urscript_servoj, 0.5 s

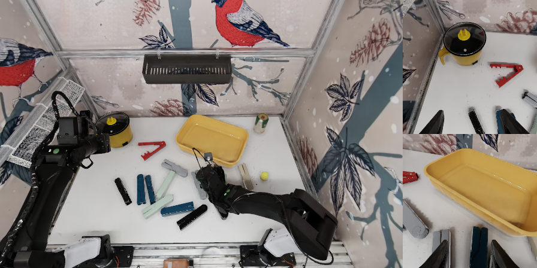R joints 50 81 36 8 39 18, 309 -91 124, 88 10 -47, 16 -98 8, 47. L joints 1 68 74 -49 -8 -4, 335 331 283, 72 16 -68, 16 -98 -6, 61. Camera -128 -54 869, 65 -1 -76, -1 -100 0
servoj([0.8788, 1.4050, 0.6301, 0.1364, 0.6787, 0.3181]) # right
rq_move(125) # right
servoj([0.0125, 1.1901, 1.2953, -0.8510, -0.1351, -0.0654]) # left
rq_move(84) # left

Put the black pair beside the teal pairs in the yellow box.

servoj([1.0574, 1.5902, 0.9407, -0.1471, 0.7314, 0.4671]) # right
rq_move(124) # right
servoj([0.0163, 1.1940, 1.3087, -0.8855, -0.1326, -0.0496]) # left
rq_move(87) # left
